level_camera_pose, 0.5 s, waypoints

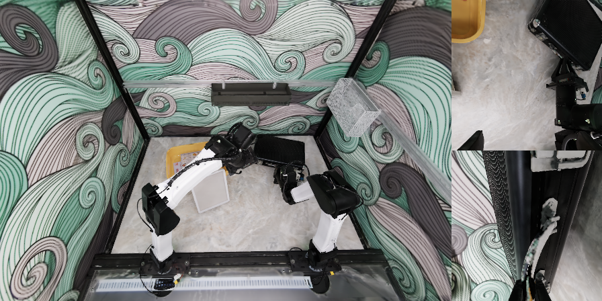R 285 822 581, 3 38 93, -9 92 -37, 11. L 77 620 454, 34 85 41, 86 -46 24, 79. Camera 891, 0 76 65, 100 0 0
R571705395503538593491592463011 L519655363534585541586454524079

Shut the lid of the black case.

R572707395507533594491594468000 L519655363534585541586454524080
